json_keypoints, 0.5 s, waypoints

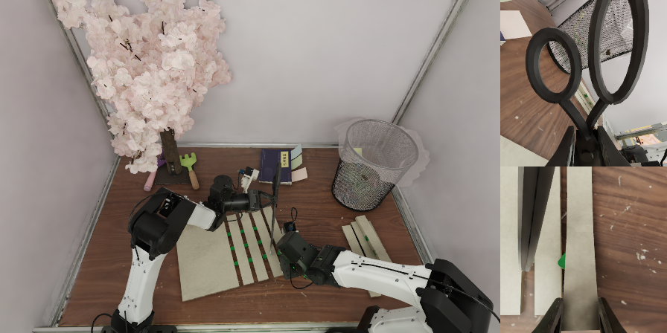R 211 -117 48, 47 13 -87, 28 -96 0, 32. L 389 -66 116, 17 -98 -10, -42 -17 89, 22. Camera -148 24 888, 66 -1 -75, 0 -100 2
{"right": {"points": [154.5, -133.3, 152.3, 204.3, -92.3, 47.8, 218.7, -142.3, 48.0]}, "left": {"points": [368.9, 51.1, 128.1, 380.2, -70.0, 134.5, 398.2, -62.9, 96.8]}}

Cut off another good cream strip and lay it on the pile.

{"right": {"points": [153.8, -133.5, 151.8, 208.8, -107.7, 47.9, 214.2, -127.0, 47.9]}, "left": {"points": [368.9, 52.7, 125.0, 387.0, -66.3, 120.6, 395.3, -62.7, 102.8]}}
